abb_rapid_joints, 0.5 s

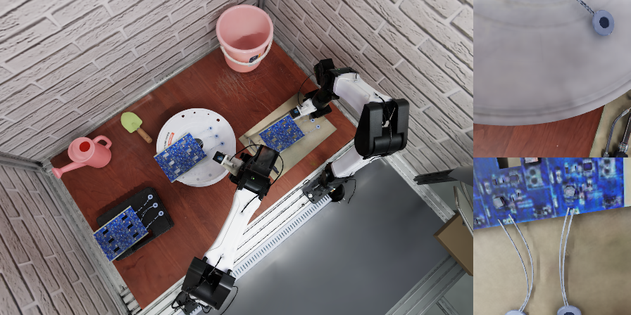R joints -30 97 62 -56 -6 -106, 255 -435 52, 2 9 -100, 97 -24 0, 35. L joints -64 113 95 -54 -26 -85, 255 -61 130, 49 -5 -87, 35 -90 25, 48. Camera 145 41 918, 17 -14 -98, -63 -78 0
T_ROB_R: MoveAbsJ [-29.6,97.2,62.0,-55.5,-5.6,-106.2], vmax, fine, tool0;
T_ROB_R: g_MoveTo 35.5;
T_ROB_L: MoveAbsJ [-64.3,113.2,94.8,-54.5,-25.5,-85.1], vmax, fine, tool0;
T_ROB_L: g_MoveTo 48.2;

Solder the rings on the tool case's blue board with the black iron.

T_ROB_R: g_MoveTo 35.2;
T_ROB_L: MoveAbsJ [-71.8,126.7,103.2,-44.4,-34.8,-75.0], vmax, fine, tool0;
T_ROB_L: g_MoveTo 47.6;
